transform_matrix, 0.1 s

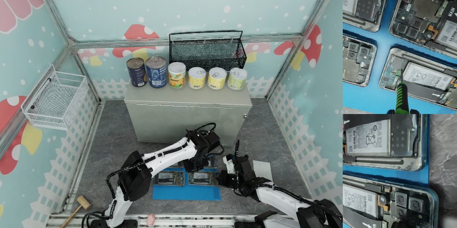R 216 -154 24, 36 55 -76, -2 -80 -59, 0. L 233 -42 97, 0 -1 -100, 30 -96 1, 12. Camera -91 35 908, 62 3 -78, 2 -100 -3
right matrix: 0.934 -0.025 0.356 0.216 -0.230 -0.804 0.549 -0.154 0.272 -0.594 -0.757 0.024; gripper: 0.000
left matrix: 0.955 0.296 0.000 0.233 0.296 -0.955 -0.009 -0.042 -0.002 0.009 -1.000 0.097; gripper: 0.012

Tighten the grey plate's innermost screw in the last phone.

right matrix: 0.937 -0.034 0.349 0.214 -0.231 -0.808 0.542 -0.155 0.263 -0.588 -0.764 0.022
left matrix: 0.976 -0.217 -0.009 0.231 -0.217 -0.976 0.012 -0.039 -0.011 -0.010 -1.000 0.087; gripper: 0.000
